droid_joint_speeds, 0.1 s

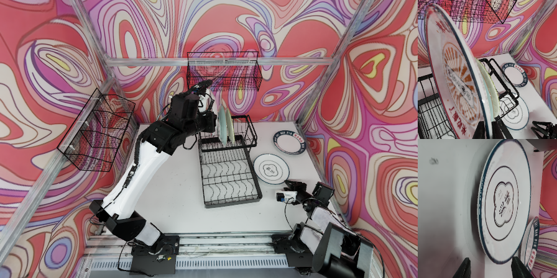R joints -30 59 8 5 -40 -113, 249 -324 51, 79 28 -55, 57 1 82, 35. L joints -37 89 113 -50 0 -20, 346 49 440, 73 -54 -43, -43 -84 32, 5. Camera -117 67 877, 63 0 -77, -1 -100 -1

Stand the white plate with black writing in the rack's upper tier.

[0.00, 0.00, 0.00, 0.00, 0.00, 0.00, 0.60, -0.01, -0.02, -0.04, 0.04, -0.01, 0.01, 1.00]
